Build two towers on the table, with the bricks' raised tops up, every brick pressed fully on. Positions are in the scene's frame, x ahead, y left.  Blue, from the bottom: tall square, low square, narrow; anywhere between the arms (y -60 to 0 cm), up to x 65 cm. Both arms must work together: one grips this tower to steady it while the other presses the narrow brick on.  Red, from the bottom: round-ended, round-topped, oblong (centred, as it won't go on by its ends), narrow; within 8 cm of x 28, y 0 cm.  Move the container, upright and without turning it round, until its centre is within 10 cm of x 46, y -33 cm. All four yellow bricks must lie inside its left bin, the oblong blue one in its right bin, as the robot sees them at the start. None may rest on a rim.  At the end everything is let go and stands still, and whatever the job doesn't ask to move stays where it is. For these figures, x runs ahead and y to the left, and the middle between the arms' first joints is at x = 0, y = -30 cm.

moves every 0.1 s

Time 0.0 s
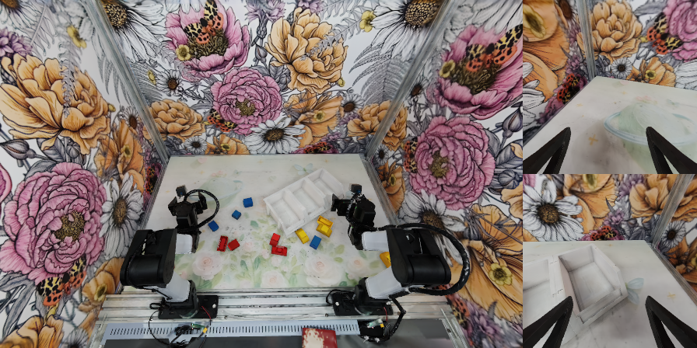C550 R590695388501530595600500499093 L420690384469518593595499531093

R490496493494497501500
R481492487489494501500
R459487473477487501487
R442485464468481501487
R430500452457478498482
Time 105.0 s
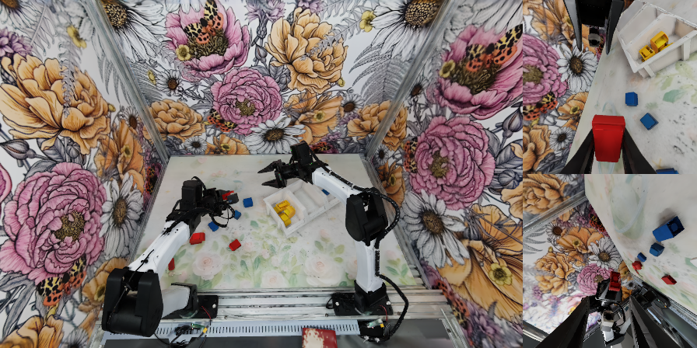C550 R498671391407536501530580449050 L466678373553553566526564427031

R501492484499497500500 L432558446447483537490
R502492486 L431554441447487538490
R502492488 L431552437447492537490
R501495491 L432548433447496535490
R500499495 L442541441458500528490
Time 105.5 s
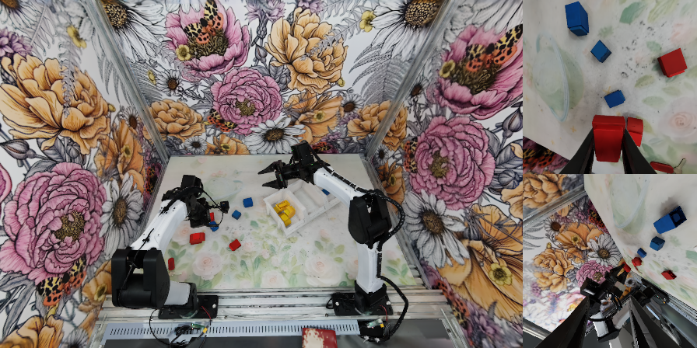C550 R498669388406535499531580449050 L446695359517594528522524405031

R500502498 L451535453469502520490
R500503500 L466523467482503513490
R500503501 L477517478489502508490
R500503501 L486512483493502505490
R500502501 L489510486495502503490
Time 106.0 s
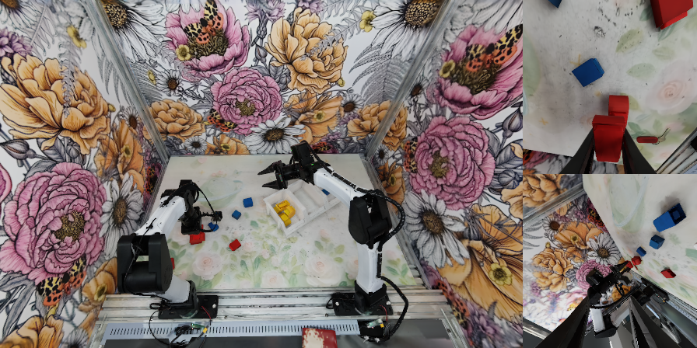C550 R498669387407535498531580449050 L434704350502600505519505402031

R500502501 L492507488496501502490
R500502502 L494505490496501502490
R500502502 L495504492497501502490
L495504492497501501490
L495504492497500501490
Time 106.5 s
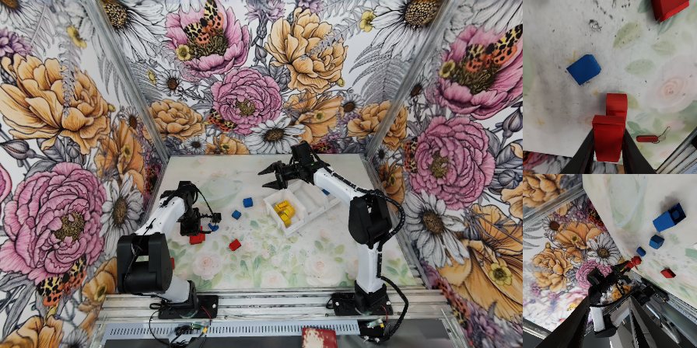C550 R498669387407535498531580449050 L433705349501600504518504402031

L496503492497500501490
L498502494
L499501495
L500500496
L500500497
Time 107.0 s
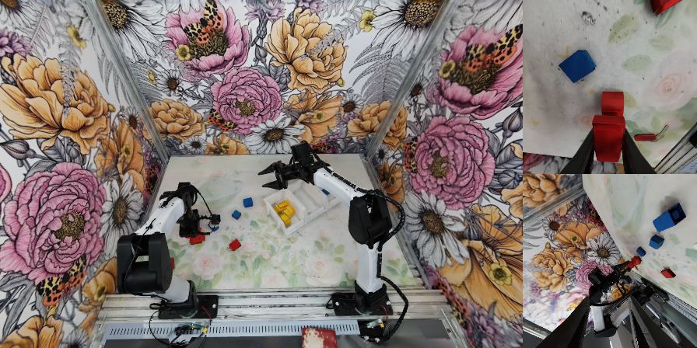C550 R498669387407535498531580449050 L432705347500600502518502402031

hold
hold
hold
hold
hold
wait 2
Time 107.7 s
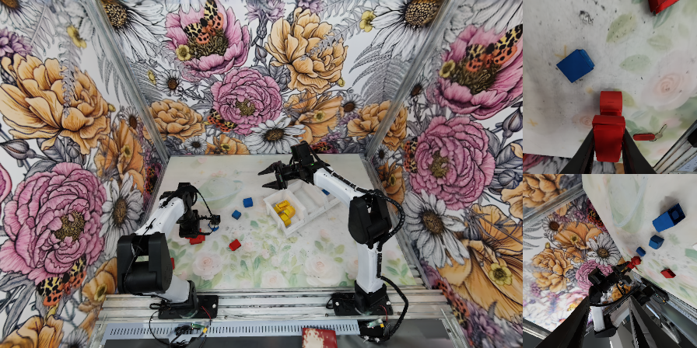C550 R498669387407536498532580448050 L432705347500600501518501402031

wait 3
L501500501
L502501501
L503502501501499500490
L504503501502499499490
L505503501
L505503502503499499490
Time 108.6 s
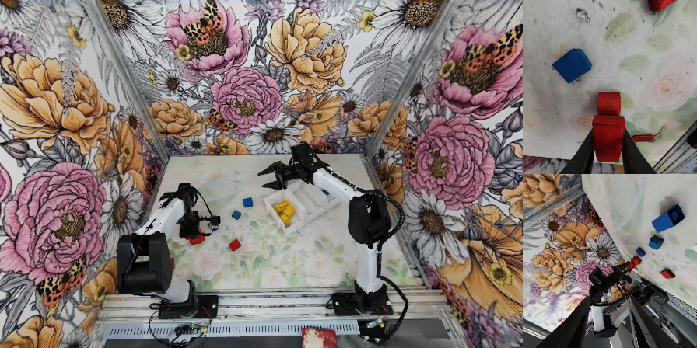C550 R498669387407536498532580449050 L432706346500600501518501402031

L506501503504499499490
L506501503504499499490
L506499504504499499490
L506498505504499499490
L505498504503499499490
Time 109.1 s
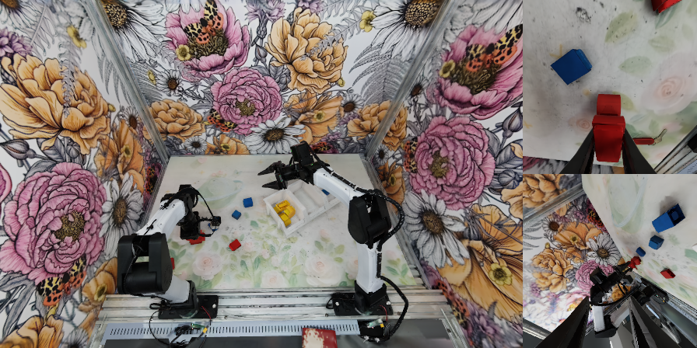C550 R498669387407536498532580449050 L432707346500600502520502402031

L505498504503500499490
L505498503503500499490
L505498503503500499490
L504498503
L502499502
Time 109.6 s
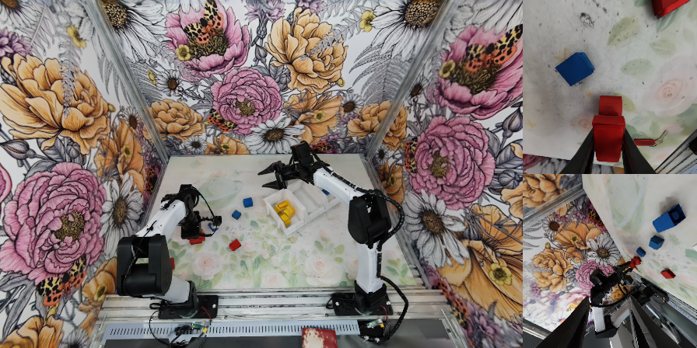C550 R498669387407535498531580449050 L433707347500600504520504402031

L502500501
hold
hold
hold
hold
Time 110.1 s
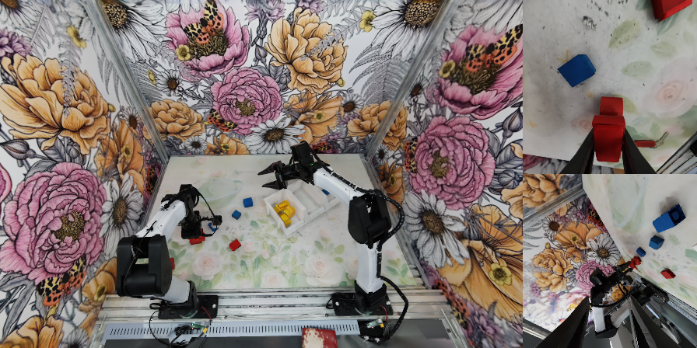C550 R498669387407535498531580449050 L433707347501600505520504402031

L501500500
L502500500
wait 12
L498499500
L497498499
L497498499
L498498499
L498499499
L498501499
L498501499
L499502499
L499502499
L499502499
L499502499
L499502499
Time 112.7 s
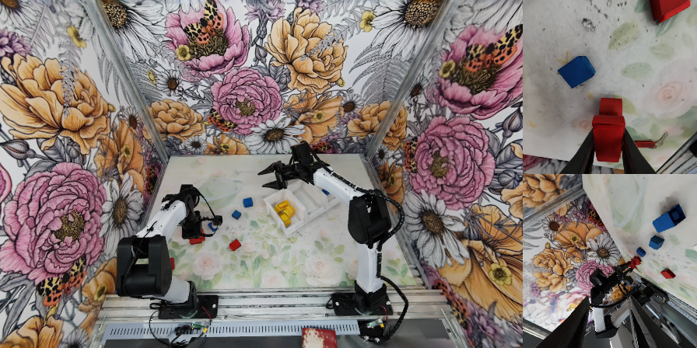C550 R498669387407535498531580449050 L434707347501600504520504402031

hold
hold
hold
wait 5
L500505499497500500490
L500511497495500499490
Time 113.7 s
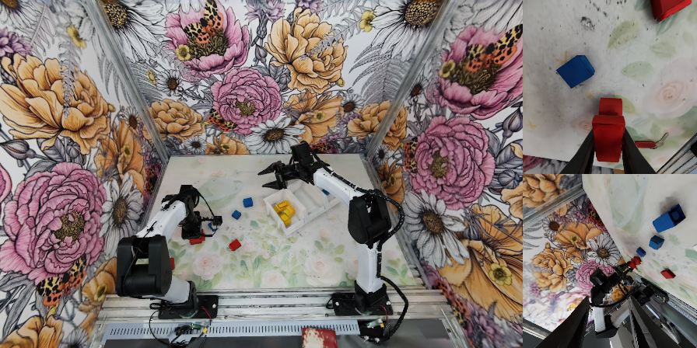C550 R498669387407535498531580449050 L434707347501600504520504402031

L500514496493500499490
L501515495492500499490
L501515496493500500490
L501513495493500500490
L501514494493500500490
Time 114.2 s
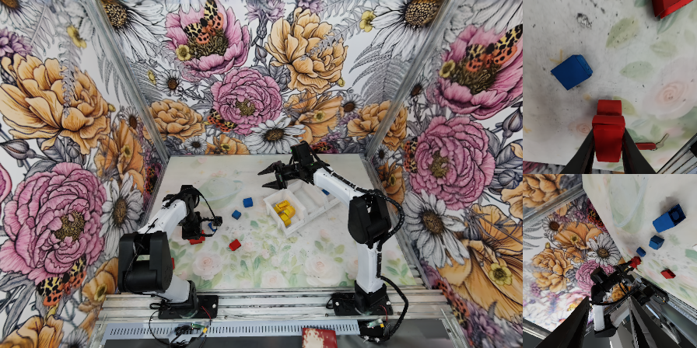C550 R498669387407535498531580449050 L434709347501600502520502402031

L501515494492500500490
L501515494493500500490
L501515494493500500490
L501510495496500500490
L501505497498500500490
L501503498500500500490
L501500499501500500490
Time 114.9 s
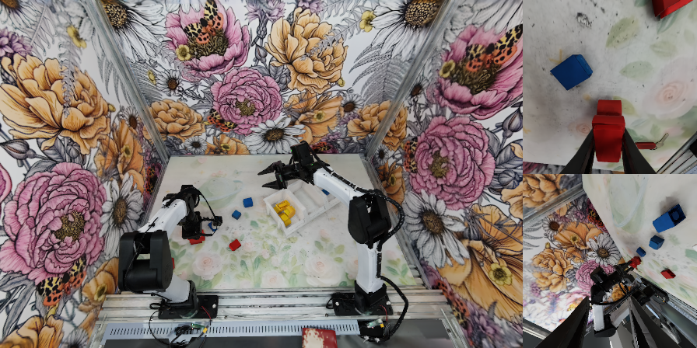C550 R498669387407535498531580449050 L434709347501600502520501402031

hold
hold
hold
hold
L501500499500500500522
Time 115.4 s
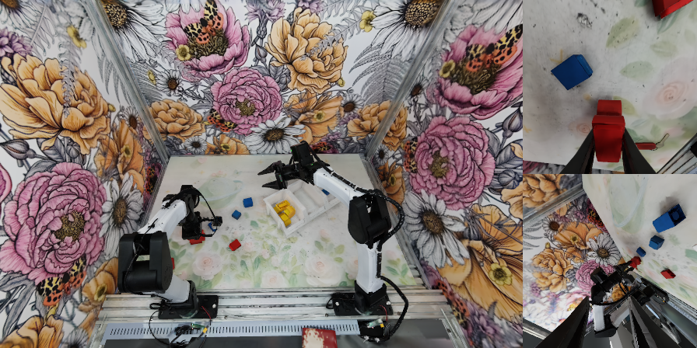C550 R498669387407535498531580449050 L434709347501600502520502402031

L501500499500500500522
R496505493507496498500 L501491499500500500516
R492510487515492495500 L500481500
R487519477527485491500 L500460501
R482528469536479487500 L500441503
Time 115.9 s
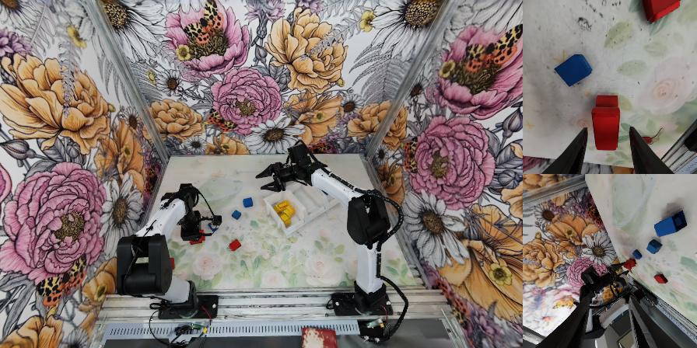C550 R495671384408539495538586466050 L434703347501600503520502402051

R480535463545472485500 L494439500501486500500
R480539460550466483500 L487447491500472499500
R481542459553460483500 L482469482497461498500
R482545460554456483500 L480484482498457498500
R484547460553451483500 L486492488499464498500
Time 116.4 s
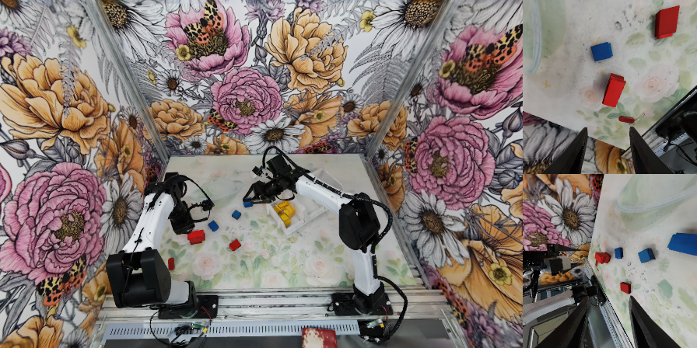C550 R484682367420558485549577541050 L428688345500600507551505414051

R486549460551448483500 L489494493500471499500
R488547461549445485500 L494497495499481499500
R490546461546442485500 L496499497499488500500
R492545462542440486500 L498499498499493500500
R494543463539439486500 L498499498500496500500
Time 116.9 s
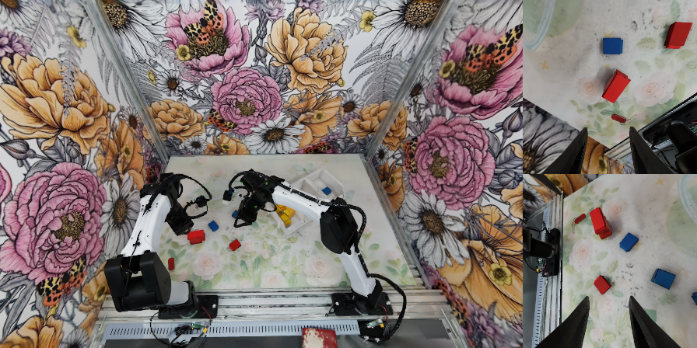C550 R473696352442578478503529596050 L427687344500600507566505425051

R499539467532444487500 L498499498
R503535470525450488500 L498499498
R507529477519459489500 L498499499
R508525480515465490500
R511519486509477491500
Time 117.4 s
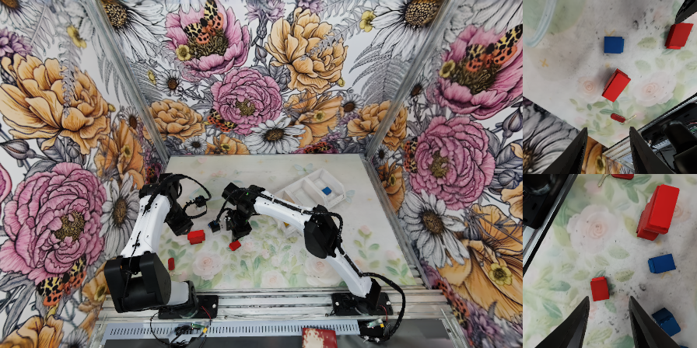C550 R469705343460589477451500587050 L426687344500600507568505427051

R512514490504486492500
R513510493500494492500
R513509495499497493500
R512509495498499493500
R512510495498500493500
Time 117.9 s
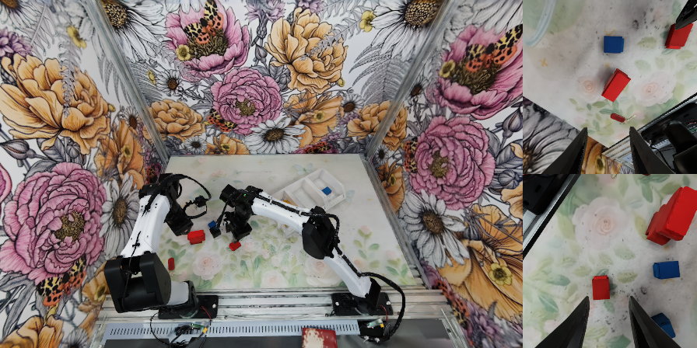C550 R470706342465591477443498582050 L426687344500600507568505427051

R510509495498500494500
R507507496498501496500
R504505497
R502503498
R502503498
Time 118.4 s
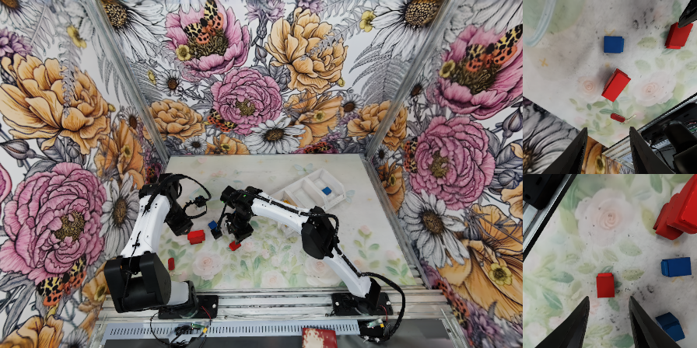C550 R472708341468592476443501582050 L426687344500600507568505427051

R502503498
R501502499
hold
R497496501
R497497501
R497497501
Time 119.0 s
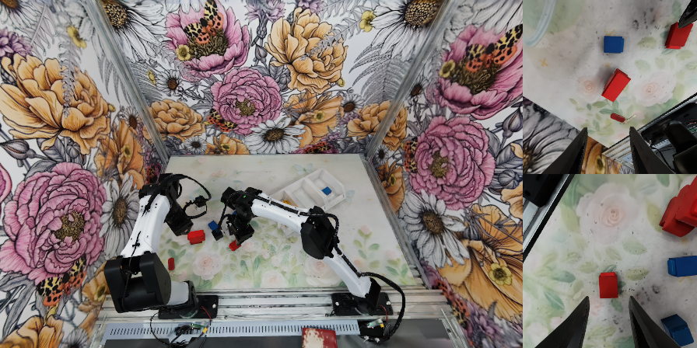C550 R473709341469592475443503582050 L426687344500600507568505427051

R497497501
R498497501
R498497501
R500503500500497501500
R503510499500494501500
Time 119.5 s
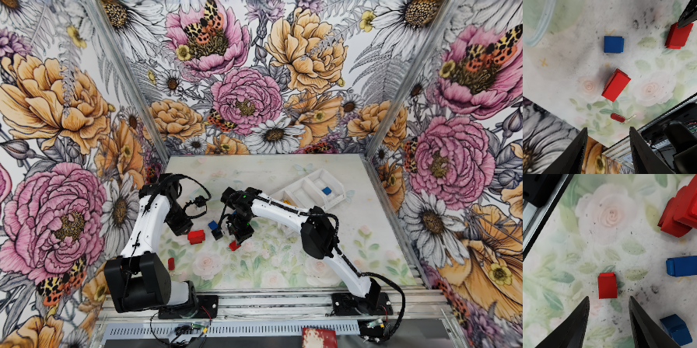C550 R472709341469592476444503583050 L426687344500600507568505427051

R504522499500494501500
R505534498500494500500
R503529498499495500500
R499518500500496502500
R498510502500497502500
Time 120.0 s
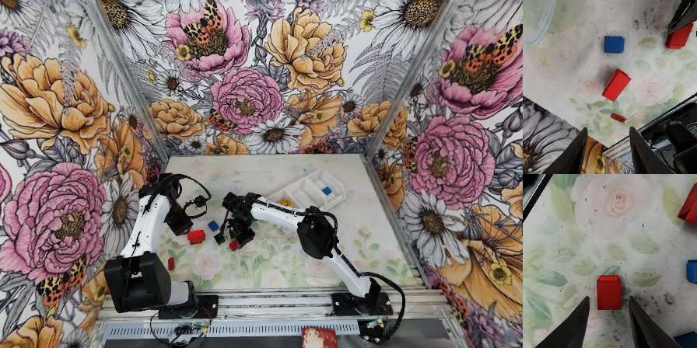C550 R473717341470592475440502580050 L426687344500600507568505427051

R500507500
R502507499
R502507498
R503507498
R503507498
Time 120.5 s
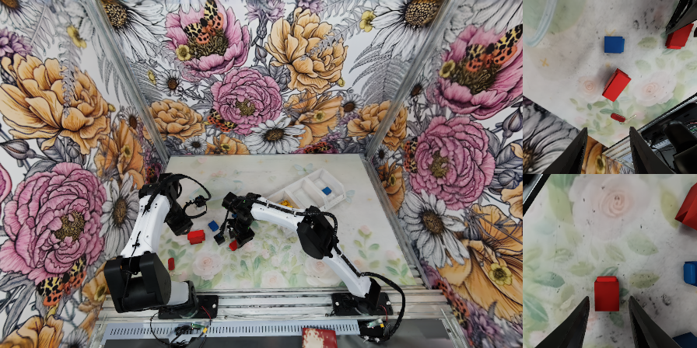C550 R473717341469592475439501579050 L426687344500600507568505427051

R502506497498498500471
R502505497499499500471
R502503498499499500484
R502503499500500499491
R503503500501500499491
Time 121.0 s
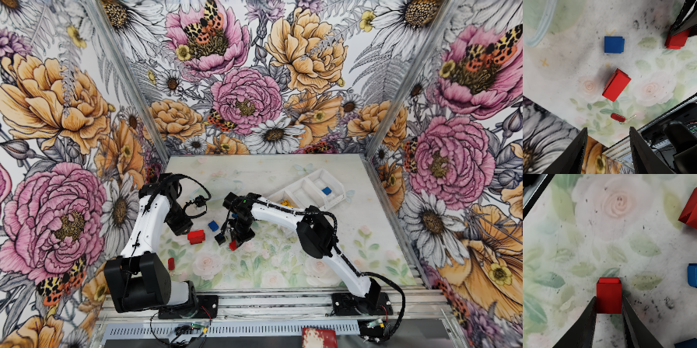C550 R473718341468591473438502579031 L426687344500600507568505427051

R503503501501500498491
R503492501 L507500499500503494500
R503480501 L513499498500506488500
R500461503499505504490 L527498496503512476500
R497443505497509511490 L540497494506518466500
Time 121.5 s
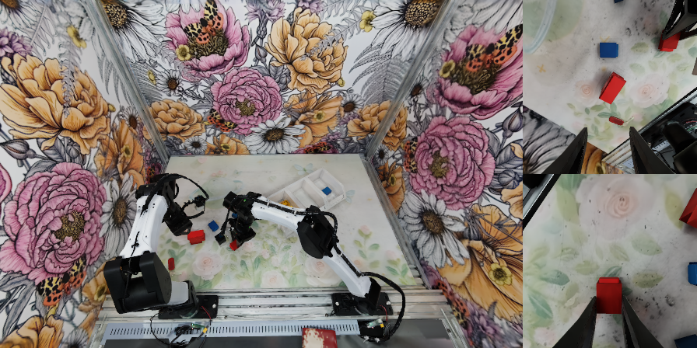C550 R474716340470591472438503579031 L427687344507599508566501425051

R493444506491516524490 L550497492513521457500
R490443508487522536490 L557496489518523453500
R484446513484523545490 L561495489525522451505
R473447519484521550490 L562489494532520451505
R466446520486514550490 L560493501531515459500
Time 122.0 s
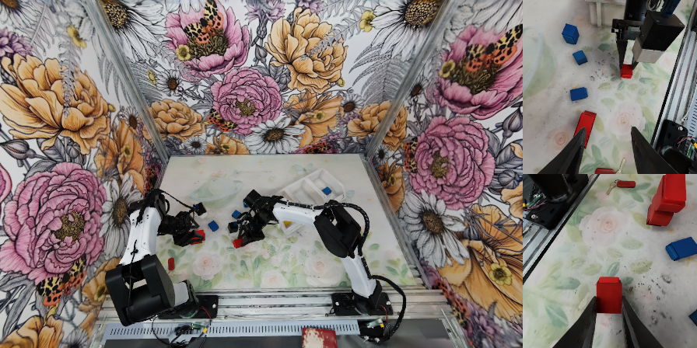C550 R478712340437571468461507592031 L445688339560578519543488411056

R466444517487508547490 L556496508529510468500
R469440514492503540490 L544498512521505479500
R475441512496500533490 L532497513515503485500
R481450509499499524490 L518495511508500490500
R487460506501498516490 L512496507504500492500
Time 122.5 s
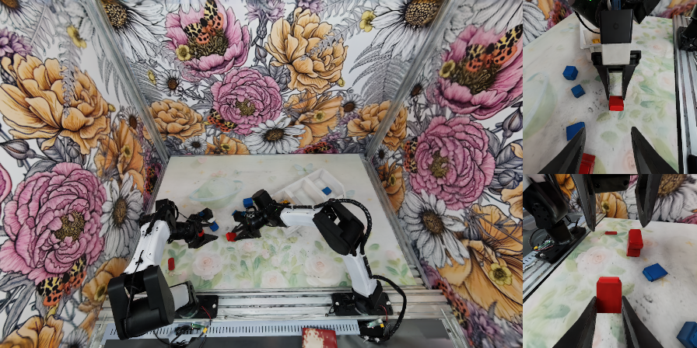C550 R471705343416542466465506593031 L456689342574561529537501407056

R491469505501499511490 L510497501502500493500
R494474504501499508490 L509498498501501493500
R495476505502500506490 L509499496500501494500
R496478504502500505490 L509499495499501494500
R496480505502500505490 L508499496499501495500
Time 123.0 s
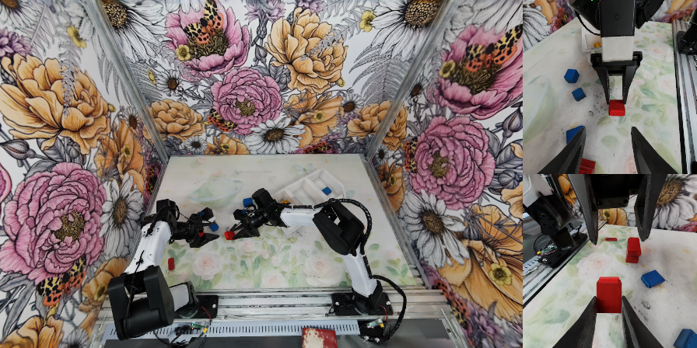C550 R470702343415538465464505593031 L457689343575559530537501407056

R496481504502500504490 L505499498500501496500
R497483504502500504490 L502499499
R497484503503500503490
R497487502503500503490
R498492501
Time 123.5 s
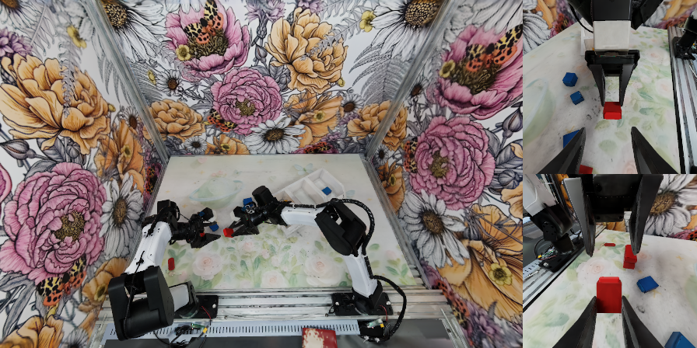C550 R469698345413535465464502593031 L459688342578555530536499407056

hold
R500503500
R500504500
R500504499
R500504500
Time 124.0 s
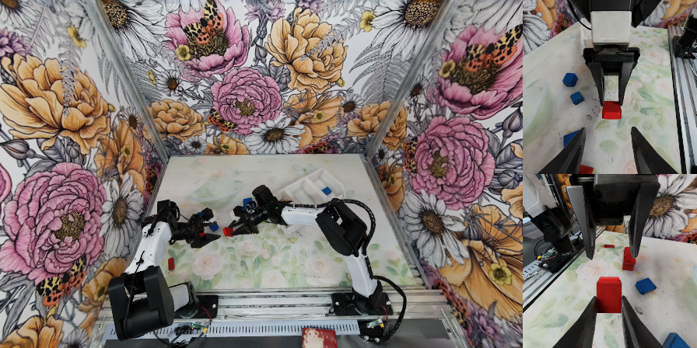C550 R469697345413535466464501593031 L459688342578555530536500407056

R500504500
R500504500
R500503500
R500503500
R500503500
R500503500
R500503500
R500503500 L506505501499500502500
R500503500 L513508501498501503500
R500503500 L517512504498501504500
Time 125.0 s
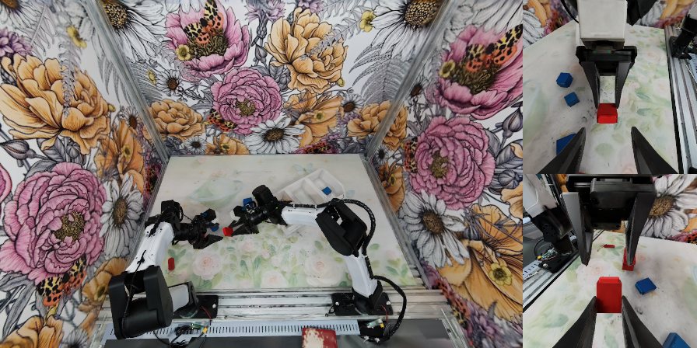C550 R469697345413535466464501593031 L462690341579556526533497406056

R500503500 L515512508500499504500
R500503500 L511510512502497503500
R501503500 L509509514503496503500
R501503500 L505504514504496502500
R500503500 L501500512504496502500
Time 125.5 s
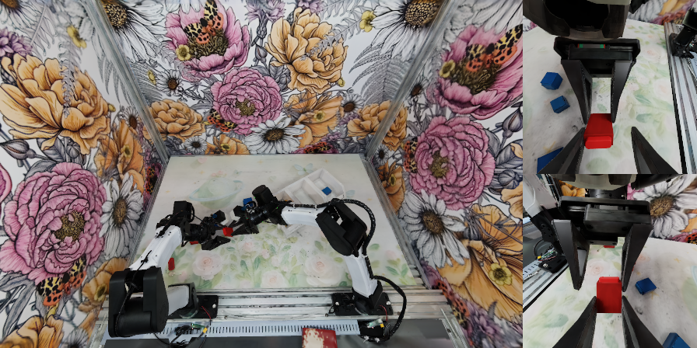C550 R469697345413535466464501593031 L467695342578558523533494406056

R500503500 L498498510504496502500
R500503500 L498497508504497502500
R500503500 L498498506504498502500
R500503500 L498497505504499502500
R500502500 L499498504503499502500
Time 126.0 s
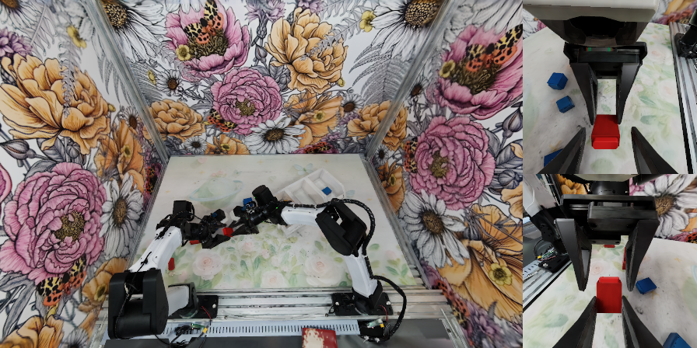C550 R469697345413535465464502593031 L467694343577558527535497406056

L499499503
L499500502501500501465
L499500501500500500465
L500500500500500500481
L500500500500500500491
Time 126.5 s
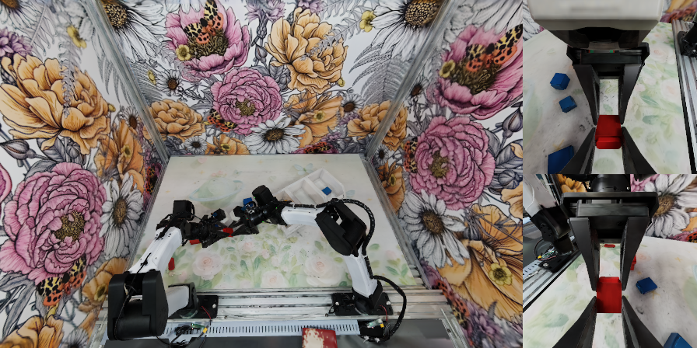C550 R469697345413535465464502593031 L467694344576558528535498406031

L500500500500500500491
L500500500500500500491
R500500500500500500520
R501500500500500500520
R511496504500500499515 L494495498
R522492508 L488490496
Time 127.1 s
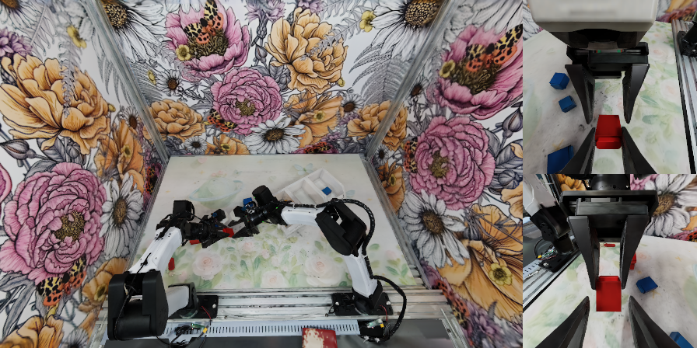C550 R469698345413535465464502593050 L467694344576559527535498406031

R528488510 L475484497497502509490
R530482509 L465478500496504517490
R521479500501498503500 L459484504492508531490
R512479493501496504500 L456498501487511542490
R507483490501496504500 L454508498483512547490
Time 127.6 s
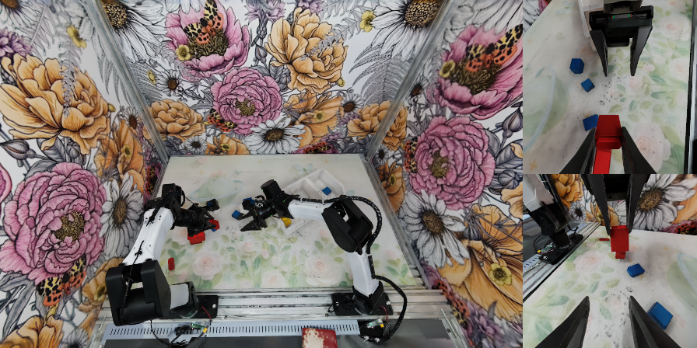C550 R477697352413538469467503594050 L453687349556579523531506405031

R505487489500496503500 L453512497483512549490
R505487490500497503500 L455519493486509539490
R505487490500497503500 L460525490489507528490
R504487492500498503500 L470522489492504517490
R502489495 L479517491494503509490
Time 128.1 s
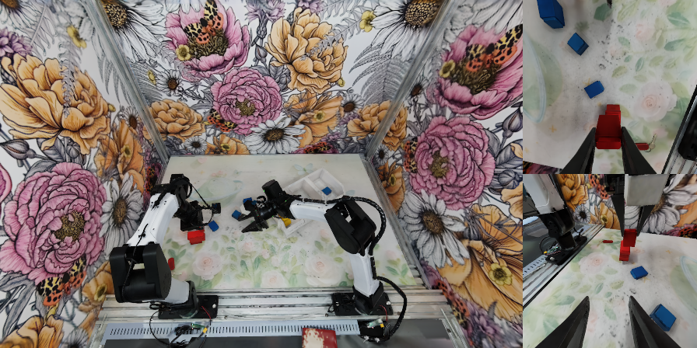C550 R478695349413536467465503594050 L441692349524597509520504402031

R501495498 L486513493496502505490
L490510496497501503490
R499502501 L493508496497501502490
R499502501 L495506497497501501490
R499502501 L496505497497500501490
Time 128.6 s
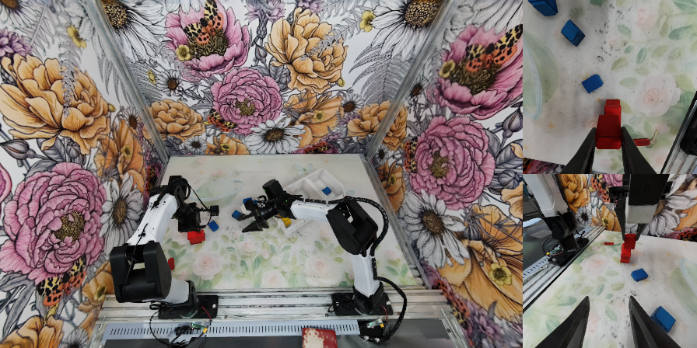C550 R479693349413535466464502593050 L438694349521597508519504402031

R499502501 L497505496497500500490
R499502501 L497505496497500500490
L497505496497500500490
R500502501 L498505496497500500490
R500502501 L499503497
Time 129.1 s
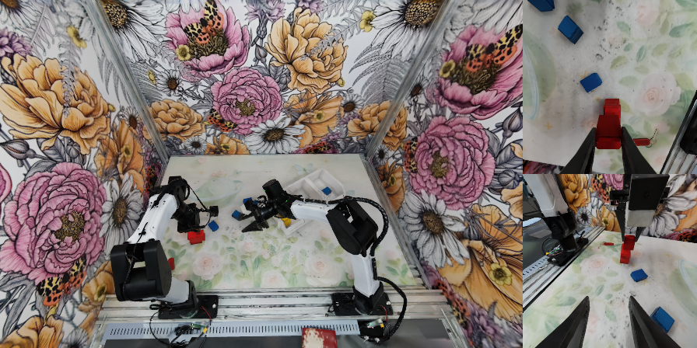C550 R479693349412535466464501593050 L438695348521598507519503402031

R500502500 L500501497
R500502500 L500500498
R500502500 L500500498
R500502501
hold
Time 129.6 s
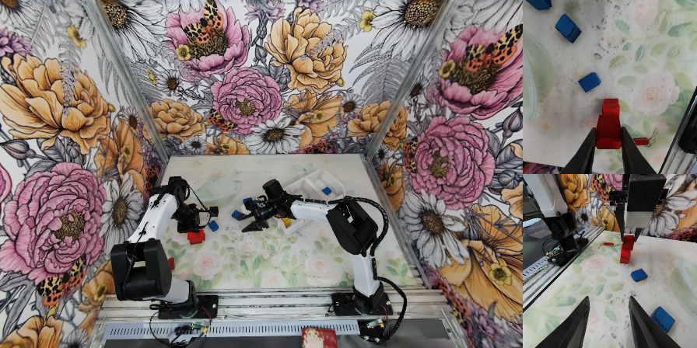C550 R479693349412535466465502593050 L437695348521598506519502402031

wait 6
L499501500
L498501500
L498502499
L497502499500499500490
L498502499
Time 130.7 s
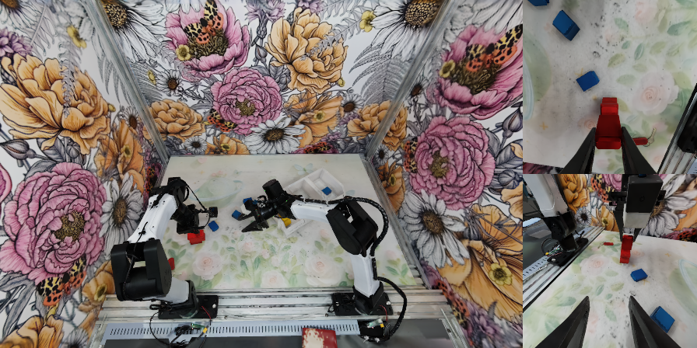C550 R479693349412535466465502594050 L437696347521598505520501402031

L497502500
L497502500
L497502501501499500490
L498501502
L499500502
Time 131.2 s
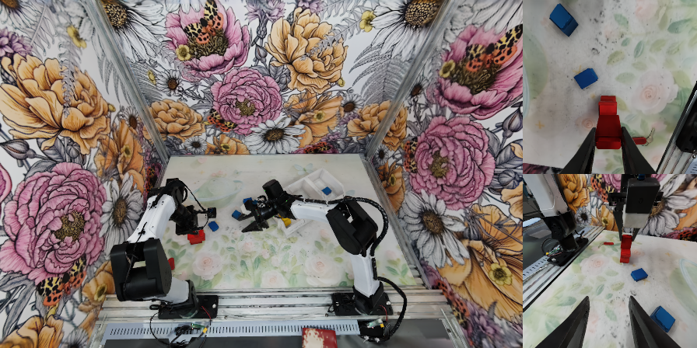C550 R479694349413535466465502594050 L436696346521598504521500402031

L500499503
L500499503
L500499503
L500499502
hold
